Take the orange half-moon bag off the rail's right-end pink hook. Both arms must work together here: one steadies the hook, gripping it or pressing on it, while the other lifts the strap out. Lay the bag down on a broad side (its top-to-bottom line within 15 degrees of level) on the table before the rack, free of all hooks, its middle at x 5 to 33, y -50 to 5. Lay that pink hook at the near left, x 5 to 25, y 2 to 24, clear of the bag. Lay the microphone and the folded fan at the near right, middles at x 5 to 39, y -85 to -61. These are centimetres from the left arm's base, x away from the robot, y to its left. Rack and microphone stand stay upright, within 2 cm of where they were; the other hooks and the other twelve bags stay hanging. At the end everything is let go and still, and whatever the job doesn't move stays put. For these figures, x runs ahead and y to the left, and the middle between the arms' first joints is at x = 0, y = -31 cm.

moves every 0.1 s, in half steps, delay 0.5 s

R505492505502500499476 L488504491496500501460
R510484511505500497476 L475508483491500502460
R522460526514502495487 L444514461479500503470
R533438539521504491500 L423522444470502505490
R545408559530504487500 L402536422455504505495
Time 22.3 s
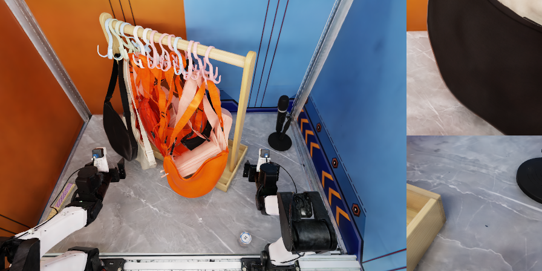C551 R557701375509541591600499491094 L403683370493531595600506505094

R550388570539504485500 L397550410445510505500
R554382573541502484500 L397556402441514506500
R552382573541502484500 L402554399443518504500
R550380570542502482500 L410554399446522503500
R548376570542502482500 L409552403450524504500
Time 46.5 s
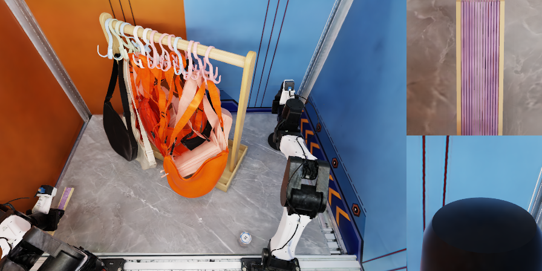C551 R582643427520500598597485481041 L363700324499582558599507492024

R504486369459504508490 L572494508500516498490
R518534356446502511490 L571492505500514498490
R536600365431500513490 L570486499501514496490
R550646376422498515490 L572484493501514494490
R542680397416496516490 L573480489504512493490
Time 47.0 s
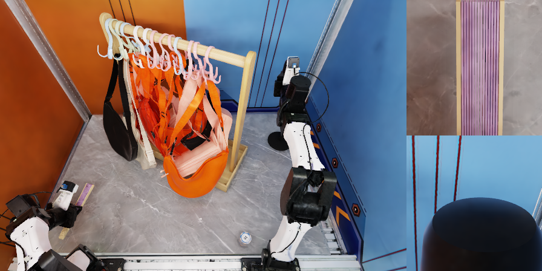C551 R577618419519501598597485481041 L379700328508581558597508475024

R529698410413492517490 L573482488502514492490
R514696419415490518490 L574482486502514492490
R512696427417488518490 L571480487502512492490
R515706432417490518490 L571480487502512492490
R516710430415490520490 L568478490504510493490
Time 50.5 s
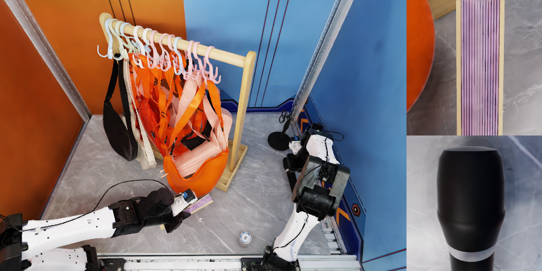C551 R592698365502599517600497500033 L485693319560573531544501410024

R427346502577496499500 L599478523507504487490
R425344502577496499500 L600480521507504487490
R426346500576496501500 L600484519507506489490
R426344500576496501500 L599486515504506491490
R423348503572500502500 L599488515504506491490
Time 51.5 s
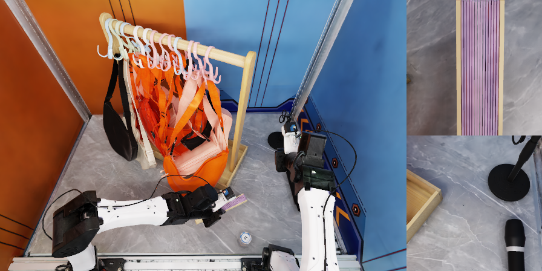C551 R562650356501560580599490506033 L517699323562574527538502407024

R436334523563538512500 L587504505500510498490
R439330520564538516500 L586508503502510500490
R440332516564538518500 L584510503502512500490
R441334514563536520500 L584510501502512500490
R437334511563534522500 L578514501502512500490
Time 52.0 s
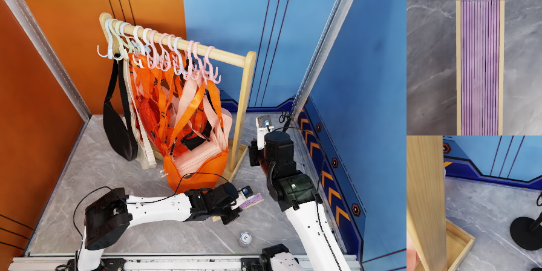C551 R539636359501540592599484506033 L534703326563574524535501406024

R438336507561532521500 L574516500501512502490
R437336503559530521500 L560524499501512502490
R436336498558528523500 L548530498501510502490
R446346493554526524500 L528536497501508502490
R455356489550522523500 L519536497502506500490
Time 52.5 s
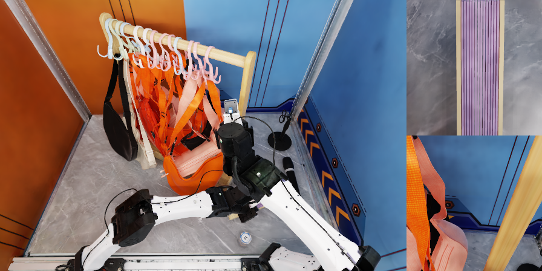C551 R517617366512514598598482491033 L550707327563575521531500405024

R480378482540518522500 L516524496502506499490
R498394477533514523500 L515520498503506497490
R515418473526508521500 L515520498503506497490
R523436473520504519500 L515520498503506497490
R523452475516502518500 L515520498503506497490
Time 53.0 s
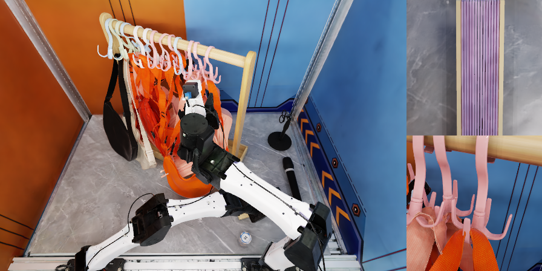C551 R497598372523488597596485476033 L557713328562577518528500404024

R518458478513500516500 L515520498503506497490
R516462479513498516500 L511518497
R513464483511498515500 L509510498
R510468484509498513500 L505504497
R510474486508498510500
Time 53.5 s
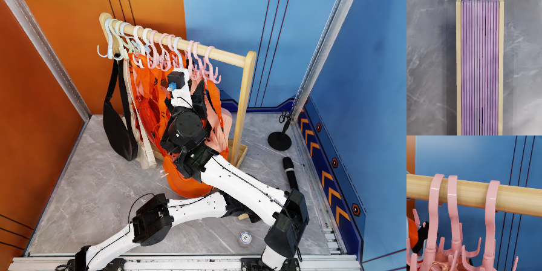C551 R495590372529479593594490468033 L557714328562576518527500404024

R506486491505498505500
R505496495
R503498497
R503498497
R503498497
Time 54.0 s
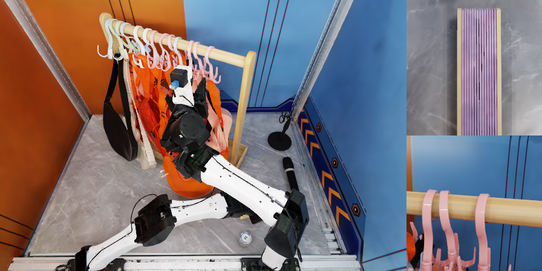C551 R496586370530476592595497468033 L559716327564575517525501403025

hold
hold
R498504501
R495508505
R493508504
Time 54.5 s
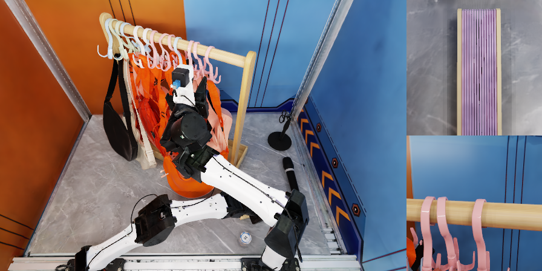C551 R496585369530476592595499468033 L559716327564575517525501403024

R495506503
R495504503
R495502503
R497500503
hold
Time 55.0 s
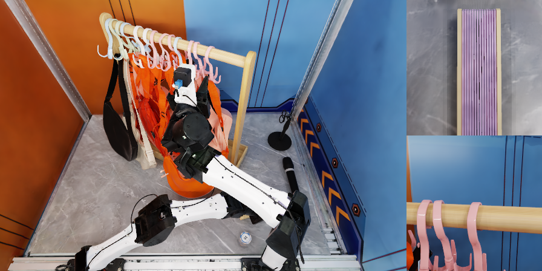C551 R497585369530476592595499468033 L559716327564575517525501403024

hold
hold
hold
R502498509500502502500 L498498501500498502521
R504496516 L500498502500498502521
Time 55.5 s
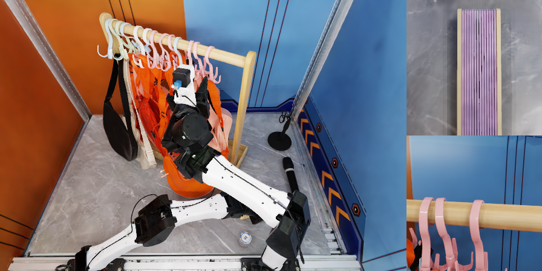C551 R496585369530476592595498469033 L559716327564575517525501403024

R513490532500506502500 L500498502500498500515
R516486550500508502500 L501496502
R519488565500510500500 L497480503
R515494572499508498500 L493466502
R508498566499506498500 L470438503503496497500
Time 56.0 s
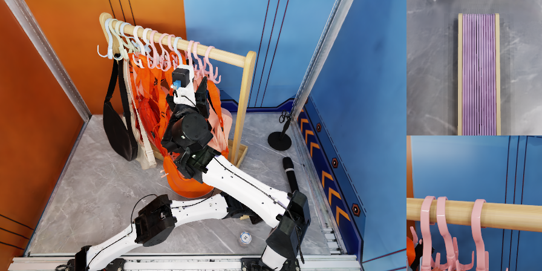C551 R496585369529476593595497469033 L559716327563576517525501403044

R506498559 L447408505505492497500
R503498546 L412376513510486494500
R503500538 L401344523516480485500
R501500529 L388328536524474479500
R500504525 L384322549528470472500
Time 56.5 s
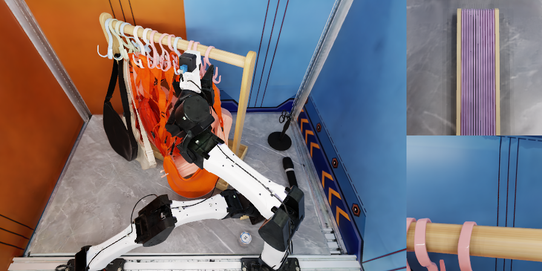C551 R502581379536475590593498463033 L558717327563576517525500403044

R498506518 L381334557530468472500
R496508516 L374346557529466474500
R497506512 L373356555529466476500
R497506512 L367360553528466478500
R499504510 L362364556527464482500
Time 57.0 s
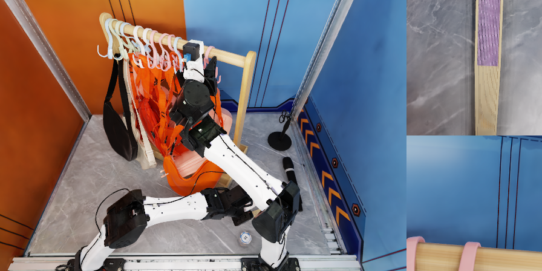C551 R503580385535475590593498463033 L535700324559577524532505405044

R499504510 L359368561526462486500
R499504510 L352380564524458494500
R500504508 L344396564521456499500
R502506507 L337408564517456504500
R503506505 L334414563517456506500
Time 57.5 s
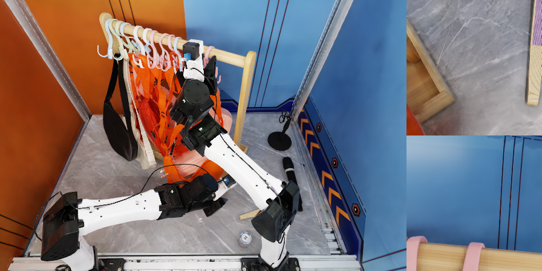C551 R503580385535476591593497464033 L509677331561566544549513414044

R503504505 L346422556515460508500
R503504505 L360426547515464508500
R503504505 L395436533513474507500
R503504505 L422440524513482505500
R505502503 L451450513512488503500
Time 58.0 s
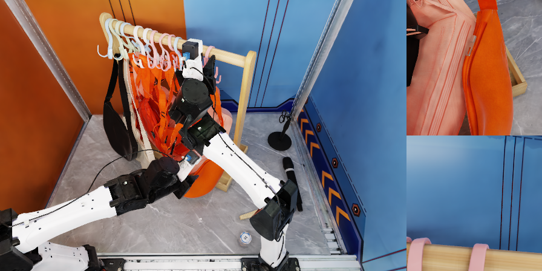C551 R502580386535476590593498464033 L482656343550557565569519431044

R506500501 L467456508510492501500
R504500501 L476460504511494499500
R504500501 L480458505511496499500
R504500501 L480458505513496497500
R504500501 L482458506511496497500
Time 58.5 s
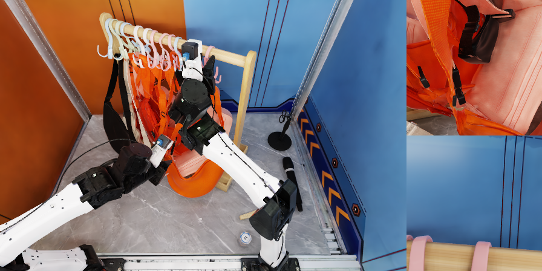C551 R502581387535476591593498464033 L464650350536557574578524443044

R504500499 L484460506511496497500
L491472504509496498500
L495490503
hold
L502504500
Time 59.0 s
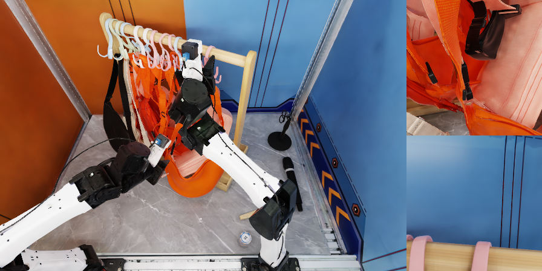C551 R502581387535476590593498464033 L463649350535557575578526444044

L504504499
L504504499
L504504499
L502504500
L502504500
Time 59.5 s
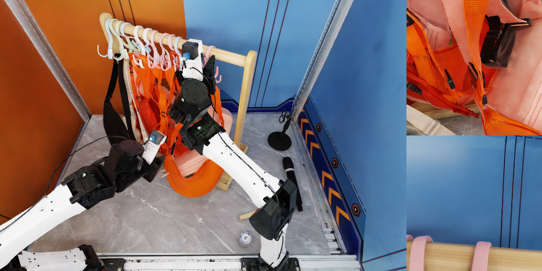C551 R502581387535476590593498464032 L461645350534553578580528446044

L502504500
L504504499
L502504500
L508506510
R505498497 L512508517
R505496495 L528512538
R508496494 L538512555
R506494493 L546508569
R506492491 L551502575501504494500
R506488491 L547496566504506493491
R504488491 L542492556504506493491
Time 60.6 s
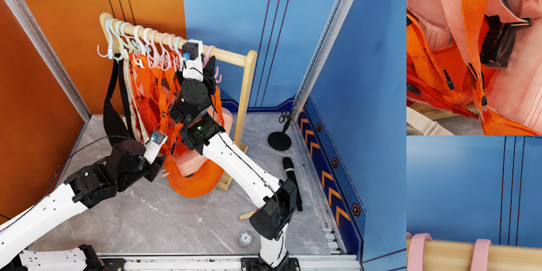C551 R502581387535476590593497463032 L462647352533554577580528447044

R504486491 L532490537504506493495
R504486491 L526486527503504495500
R504486491 L516488517503504495500
R504486491 L512488511
R504488491 L507490506
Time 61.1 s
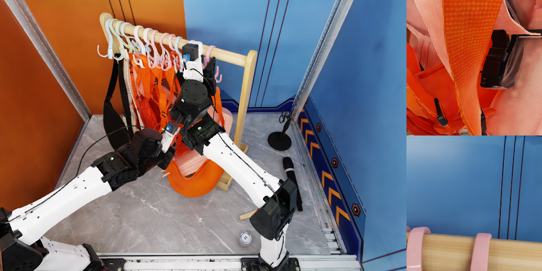C551 R502582387536477590593496463032 L470651365531556577580528447036

R504486491 L507492506
R504488491 L505494505
R502490492 L505494505
R499492496 L505494505
R496496499 L505496503
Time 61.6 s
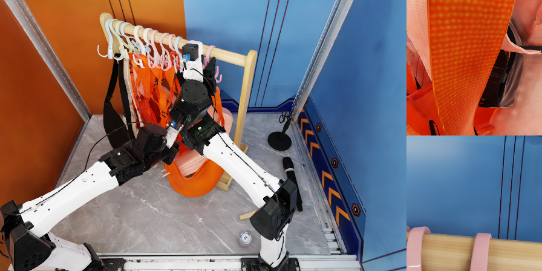C551 R503582387536477591593496463032 L472651368533554577580528447036

R494500500 L504498501
R494500500
R494500500
R494500500
R494500500
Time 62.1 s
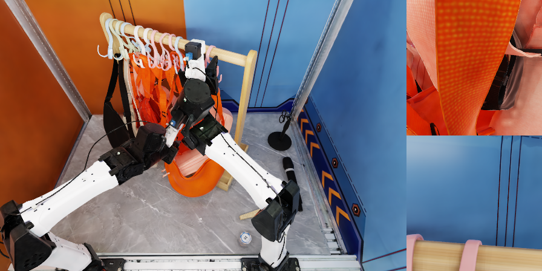C551 R504581386536476590593497462032 L472650369534554578580527447036

R494500500
R493502502
R493504502
R493504502
R493504502499498498468
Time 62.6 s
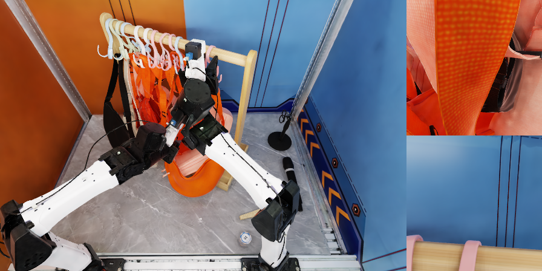C551 R504580386536476590593498462032 L473650369534553577580527446036

R495502503499500498468
R495502503499500498487
R495504503499500498492
R495504503498500500492
R495502503498500500492
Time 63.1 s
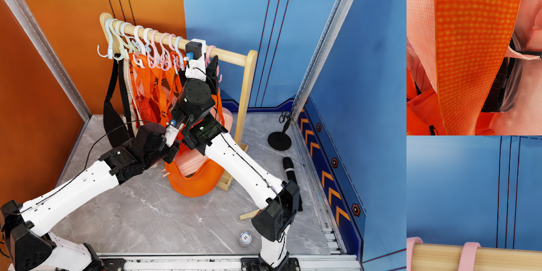C551 R504580386536476590593499462014 L473650369534553577580527446036

R495502503 L500500500498500500464
R497504503 L500500500498500500464
R498506501 L500500500500500500484
R500506502 L498500500500500502494
R500504502 L498500500500500502494
R500504502 L498500500500500500494
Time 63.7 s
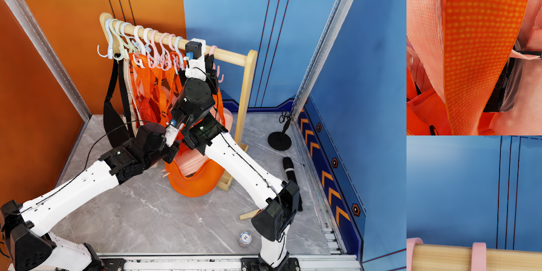C551 R504580386536476590593498462008 L473650369534553577580527446016

R500504502
R500504502
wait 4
L498490500
L498480500
L496460499
L494444499
L496442499
L496454501
L496478499
L498496500
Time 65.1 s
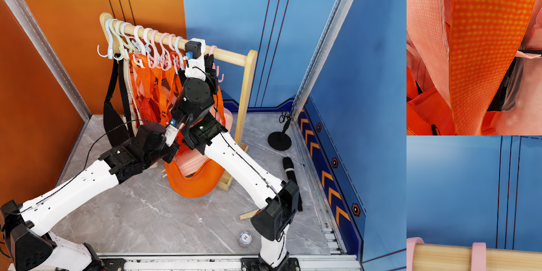C551 R504580386536476590593498462008 L472649369533555577579528446006

hold
hold
L501494502
L503494503
L503492503
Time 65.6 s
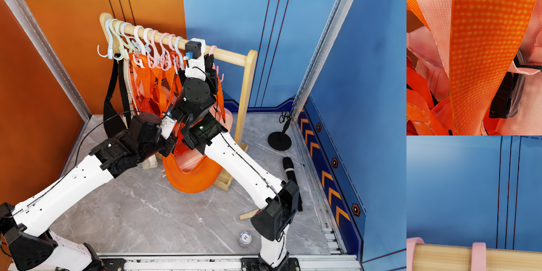C551 R504580386536476590593498462008 L471640368534553577580528446006

L501492502
L501492502
L501494502
L500496502
L500496502
hold
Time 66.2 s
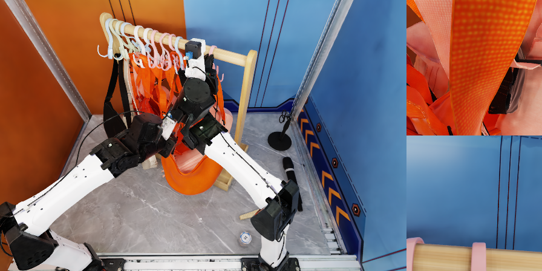C551 R504580386536476590593498462008 L471641368533554577579528446006

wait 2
L497498495
L494496492
L484498482
L474498473
L461504457
L455508449
L453526443
L455540443499498498494
L460562430497492495494
L463572418498488491494
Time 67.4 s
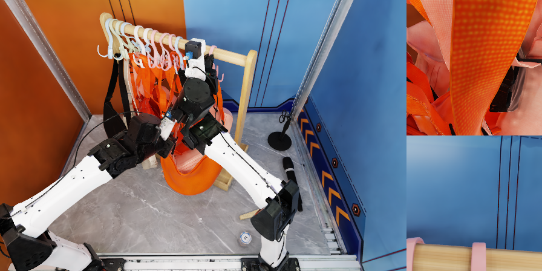C551 R504580386536476590593498462008 L469641366534554577579528446006

L462580398498478485494
L456578388499466479494
L434566393494452474494
L411558403490442473494
L371546422480432474494
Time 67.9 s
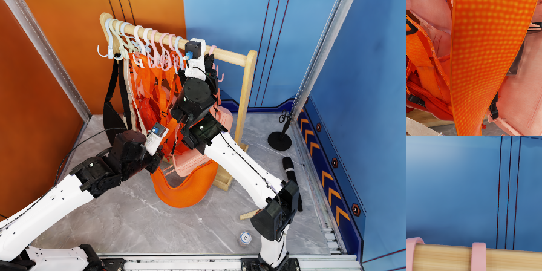C551 R504580386536476590593498462008 L461650354534555576580526446006

L342544433472426479494
L318542438463424482494
L306542437458426485494
L306540435456430487494
L311534432454432486494
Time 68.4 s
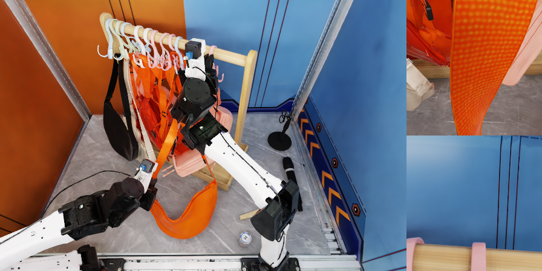C551 R504580386536476590593498462008 L454660331530555578591508459006

L353552436455440489494
L393572440454450493494
R498500500 L463608460457462497494
R497498497 L508634475461466500494
R497492495 L548650489465470499494
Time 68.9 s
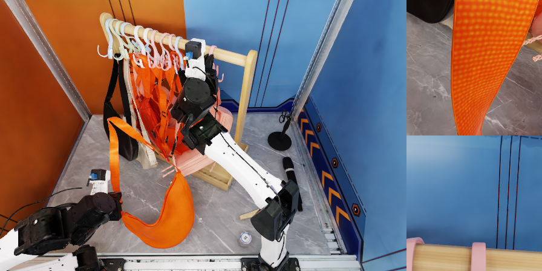C551 R504580386536476590593498462008 L422662321509567573598483504006

R496486493 L567648504474464496494
R495480488 L570626509484462482494
R493472486 L568610507489462470494
R492466482 L553588501495468464494
R491460477 L540576496495474464494
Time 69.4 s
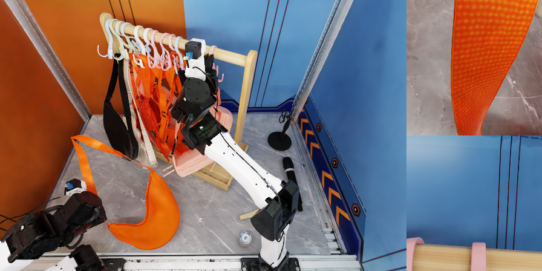C551 R504580386536476590593498462008 L415679316495583556592482535006

R494454474 L520570493496484476494
R495450472506496501493 L506566493495490486494
R493448469507496504493 L494560492497496497494
R494444466509494504493 L484558492497498503494
R495442464511492507493 L477550492496498509494
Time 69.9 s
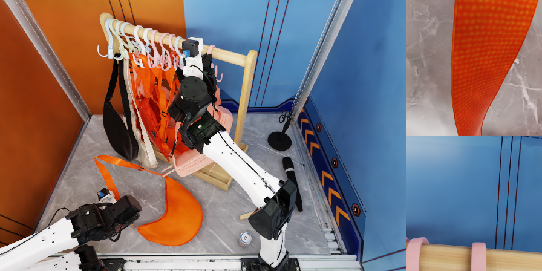C551 R503579386537478590592496461008 L429699319500588547580472554006

R493442463513492507493 L473544491495498511494
R495442464514490510493 L470534488495500513494
R495444464516490510493 L469530484496500516494
R495446464516488510493 L467528483496502516494
R495444464516488510493 L467526483496502517494
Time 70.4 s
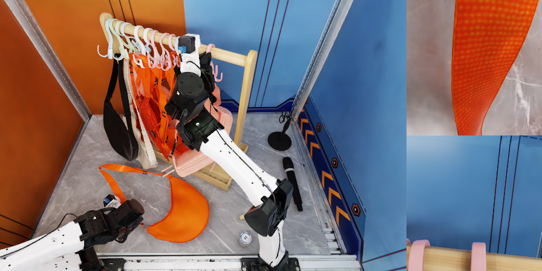C551 R502579386539480590591492459008 L433707319508588547574463556006

R495444464516488510493 L465526483496500517494
R496448466516490510493 L466526481494502517494
R500464475513492507493 L467524483496500516494
R516484494 L472516489497500514494
R528494505500506500493 L477508492499500512494
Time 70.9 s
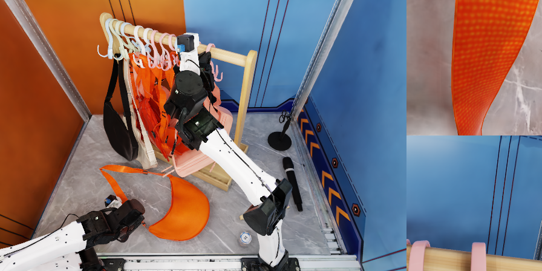C551 R502578386540481590590491458008 L433708320509588547573461557006

R523500506498506500493 L484504496500500508494
R513506505496506499493 L490502498500502506494
R505508503 L494502499
R501508502
R500508502
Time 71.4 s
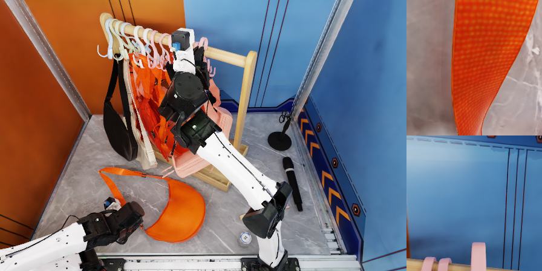C551 R499571381534475591594499465008 L430711318505589545574466558006

R501506502
R501506502
R500504502
hold
hold
